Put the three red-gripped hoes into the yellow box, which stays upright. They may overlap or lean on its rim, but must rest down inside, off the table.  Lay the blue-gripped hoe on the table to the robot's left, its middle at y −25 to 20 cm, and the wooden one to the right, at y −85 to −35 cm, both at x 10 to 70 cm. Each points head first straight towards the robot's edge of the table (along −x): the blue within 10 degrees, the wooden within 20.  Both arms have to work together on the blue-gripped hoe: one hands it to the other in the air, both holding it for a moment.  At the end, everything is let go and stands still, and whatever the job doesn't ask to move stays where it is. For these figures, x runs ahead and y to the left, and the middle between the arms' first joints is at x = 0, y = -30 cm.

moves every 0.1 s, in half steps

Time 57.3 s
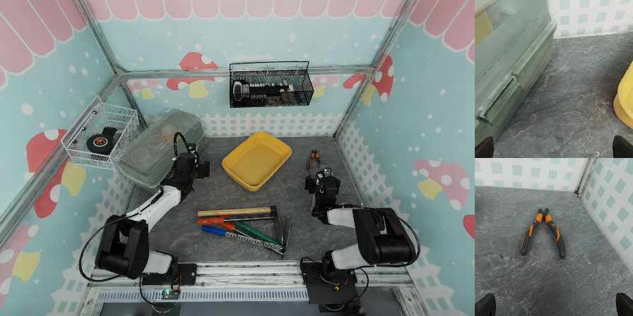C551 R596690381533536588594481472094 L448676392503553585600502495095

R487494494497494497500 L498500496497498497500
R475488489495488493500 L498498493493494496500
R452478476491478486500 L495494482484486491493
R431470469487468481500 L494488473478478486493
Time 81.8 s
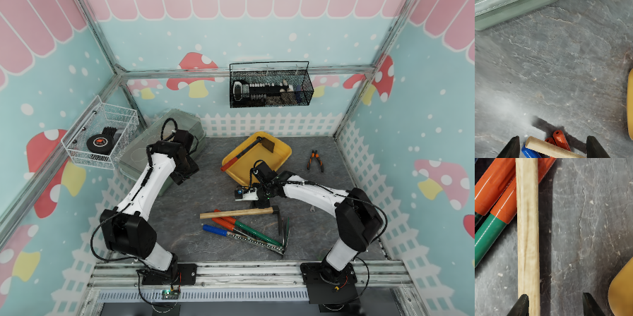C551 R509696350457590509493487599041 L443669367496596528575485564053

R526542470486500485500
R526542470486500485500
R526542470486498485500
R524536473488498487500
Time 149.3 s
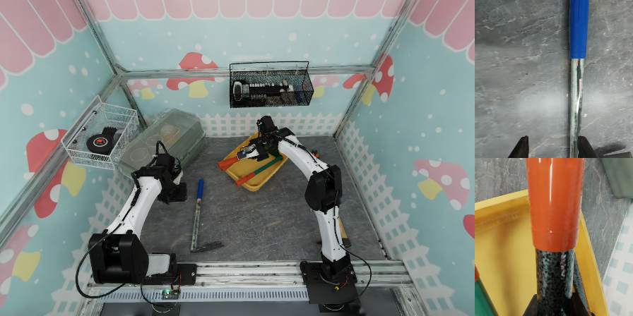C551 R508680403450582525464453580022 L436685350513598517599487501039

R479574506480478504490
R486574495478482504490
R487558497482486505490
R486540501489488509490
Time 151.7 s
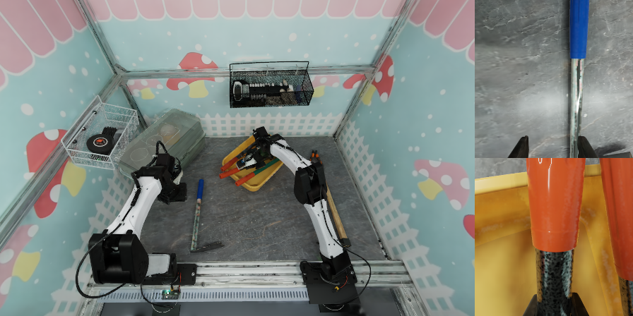C551 R507702402449586507456467583022 L436685350513598517599487501039

R496498502
hold
hold
hold
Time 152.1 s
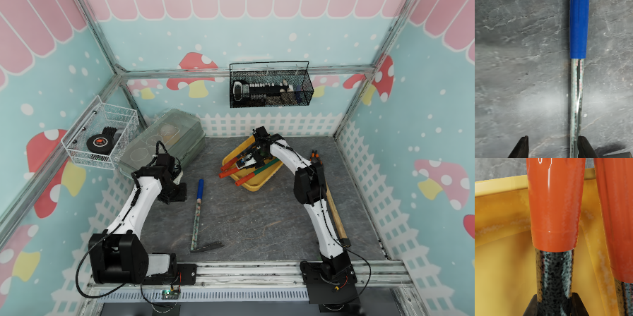C551 R506702403448585507456466583022 L436685350513598517599487501039

hold
hold
R503500497500500500514
R504500498500500500510
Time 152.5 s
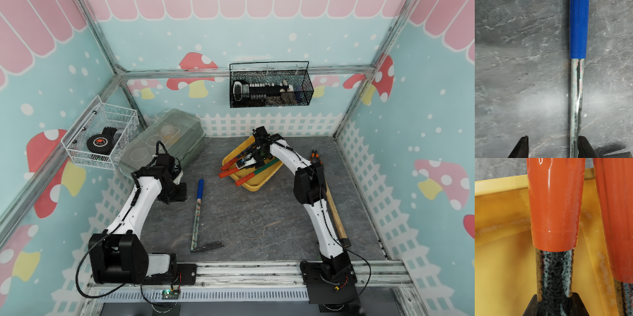C551 R506701403448585507455465583027 L436685350513598517599487501039

R503502497500500500509
R504504493
R505504491
R505504491496502496500
R513486488496502496500
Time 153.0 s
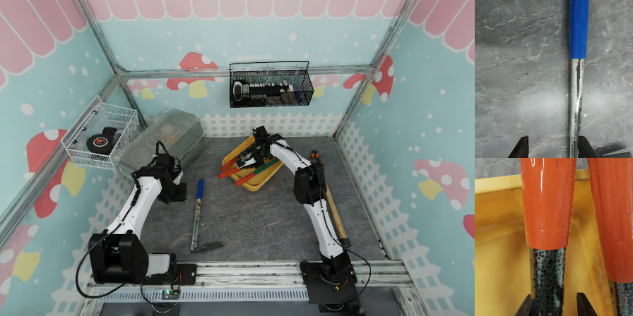C551 R505701403447585508455464582032 L436685350513598517599487501039

R520468483
R533434478
R542402473
R550378467
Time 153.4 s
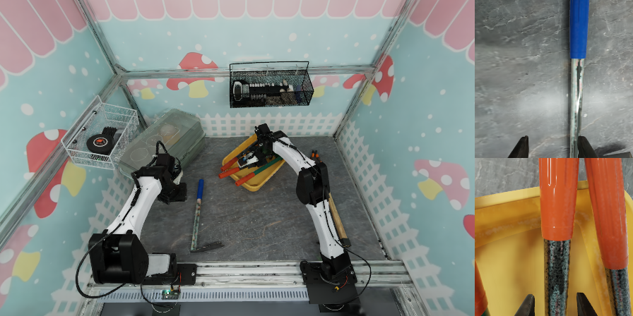C551 R509693400448585507455466583032 L436685350513598517599487501039

R553366461
R562376442
R569394425
R565430427493500499500
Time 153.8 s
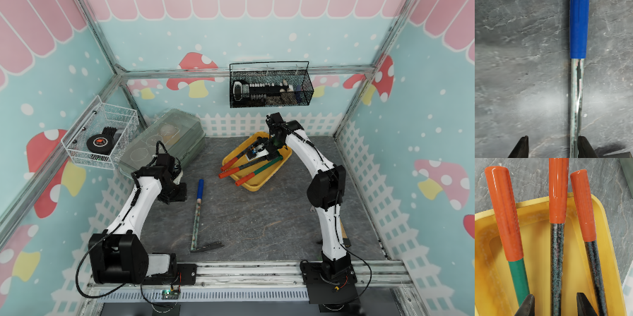C551 R518673393448585510456463582032 L436685350513598517599487501039

R552458442493500499500
R536486460493498499500
R525502469491498498500
R523500475494498498500
